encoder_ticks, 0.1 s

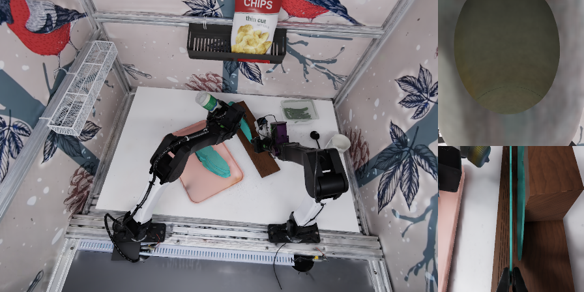R joints 10 101 48 6 -21 -1, 403 -167 52, 55 48 -68, 43 -87 -26, 2. L joints -42 135 106 -4 -60 108, 527 15 151, 89 35 -28, -44 63 -64, 62. Camera -151 11 969, 50 -2 -87, 0 -100 2
2164,3198,2596,2115,1813,2035,2,1566,3588,3257,2004,1371,3282,62

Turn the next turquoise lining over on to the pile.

2249,3108,2573,2041,2002,2012,1,1627,3457,3082,2090,1328,3256,22
